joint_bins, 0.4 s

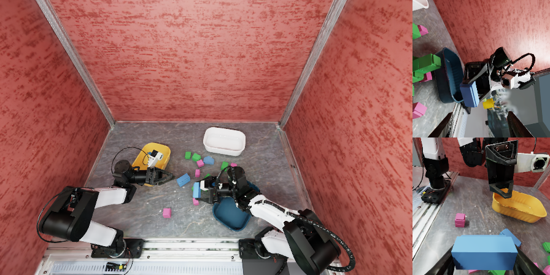R joints 32 71 24 23 -51 -31, 195 -34 162, 9 96 -28, 98 -3 20, 63. L joints -11 86 23 66 77 -74, 239 86 205, 2 -100 0, -33 0 94, 61. Camera -114 -64 906, 63 0 -78, 0 -100 0

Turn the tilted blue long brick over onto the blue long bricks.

121 170 127 220 109 160 60 102 123 124 126 109 130 165
